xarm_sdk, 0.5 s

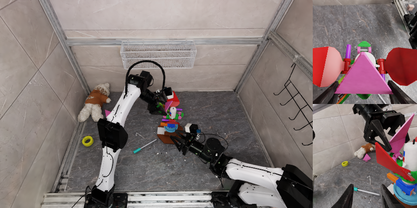R 245 -27 223, 61 79 -4, 77 -60 -22, 42. L 393 16 244, -11 -74 -67, -99 11 5, 75. Camera -122 67 897, 64 -1 -77, -1 -100 0
right.set_servo_cartesian([244.8, -27.3, 223.5, -99.5, -77.4, -28.2])
right.set_gripper_position(382)
left.set_servo_cartesian([393.1, 16.0, 244.4, 176.1, -48.0, -93.6])
left.set_gripper_position(680)

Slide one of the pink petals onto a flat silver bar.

right.set_servo_cartesian([244.8, -27.3, 223.6, -99.5, -77.4, -28.2])
right.set_gripper_position(388)
left.set_servo_cartesian([392.7, 16.4, 251.2, 178.4, -48.7, -95.1])
left.set_gripper_position(550)
